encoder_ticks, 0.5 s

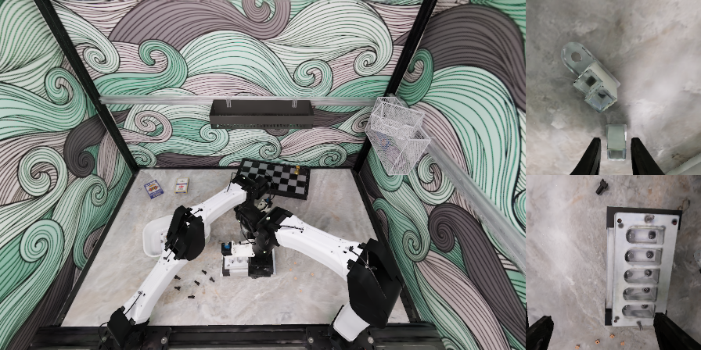R joints 48 92 71 -59 -10 -45, 194 -44 127, 0 25 -97, 100 6 1, 90. L joints -39 152 141 -81 0 15, 387 -12 25, -1 2 -100, -81 -59 0, 27. Camera -123 -65 854, 69 -1 -72, 0 -100 1
2594,3094,2856,1380,1935,1541,90,1609,3779,3657,1130,2043,2214,27

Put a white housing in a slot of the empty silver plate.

2594,3094,2856,1380,1935,1541,91,1608,3768,3657,1127,2043,2214,27
